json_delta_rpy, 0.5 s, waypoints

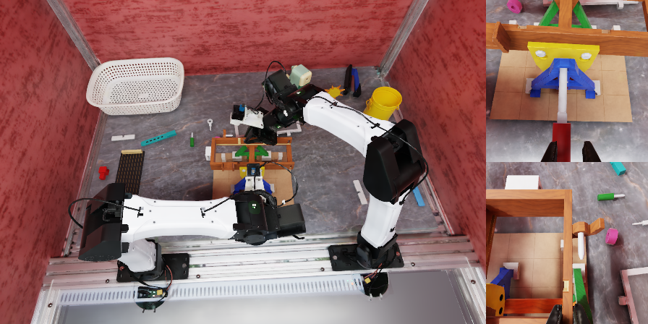R 329 13 148, 4 65 -76, 100 -6 0, 7. L 137 4 145, 66 -6 -75, -3 -100 5, 19. Camera -133 34 831, 49 0 -87, -5 -100 -2

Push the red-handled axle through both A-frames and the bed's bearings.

{"right": {"position": {"x": -2.2, "y": 0.6, "z": -0.1}, "rotation": {"roll": -0.1, "pitch": 0.0, "yaw": 0.9}, "grip": 0.00}, "left": {"position": {"x": -43.4, "y": 10.0, "z": -25.2}, "rotation": {"roll": 14.6, "pitch": 1.0, "yaw": -9.1}, "grip": 0.00}}
